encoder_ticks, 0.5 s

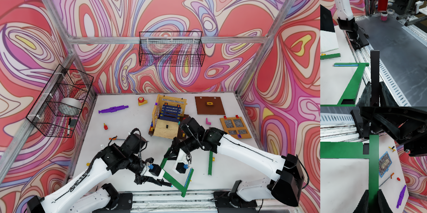R joints 50 81 65 -39 -39 -102, 146 29 215, -18 76 -63, 34 65 68, 14. L joints -45 54 48 -56 57 57, 37 65 233, -40 -78 -48, -89 45 2, 12. Camera -119 63 905, 63 -1 -77, -2 -100 -1
2616,2966,2782,1607,1605,882,14,1534,2668,2596,1408,2693,2700,12

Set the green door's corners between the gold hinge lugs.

2616,2966,2782,1606,1605,882,0,1539,2686,2597,1408,2696,2712,0
